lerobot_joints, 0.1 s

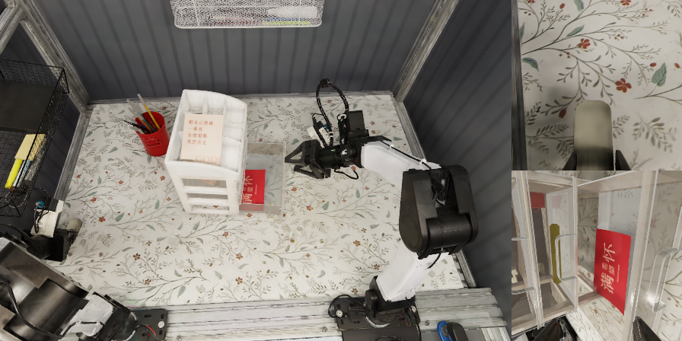R joints 5 101 64 -24 -51 28, 373 -135 123, 22 81 -55, -4 -55 -83, 50. L joints 57 80 38 -31 35 62, 223 472 66, 62 -10 -78, -19 -98 -2, 28. Camera -94 -2 851, 53 -3 -85, -5 -100 0
{"right_j1.pos": 4.9, "right_j2.pos": 101.4, "right_j3.pos": 63.6, "right_j4.pos": -23.5, "right_j5.pos": -51.1, "right_j6.pos": 28.0, "right_grip.pos": 51, "left_j1.pos": 57.2, "left_j2.pos": 79.6, "left_j3.pos": 38.5, "left_j4.pos": -30.9, "left_j5.pos": 35.3, "left_j6.pos": 62.4, "left_grip.pos": 29}

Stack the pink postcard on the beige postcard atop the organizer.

{"right_j1.pos": 14.3, "right_j2.pos": 101.3, "right_j3.pos": 72.7, "right_j4.pos": -33.8, "right_j5.pos": -32.6, "right_j6.pos": 34.2, "right_grip.pos": 60, "left_j1.pos": 57.2, "left_j2.pos": 79.6, "left_j3.pos": 38.5, "left_j4.pos": -30.9, "left_j5.pos": 35.3, "left_j6.pos": 62.4, "left_grip.pos": 0}
